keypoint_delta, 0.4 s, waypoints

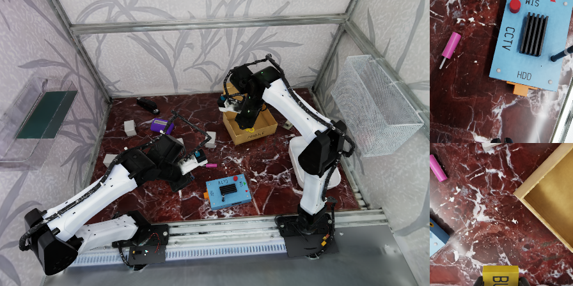R 97 649 531, -13 98 16, 43 -9 90, 22. L -96 705 340, 46 86 23, 43 1 -90, 5. Camera 872, -1 82 57, 100 2 0

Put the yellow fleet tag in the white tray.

R637516541511500523508496512 L562563472503503467512502479
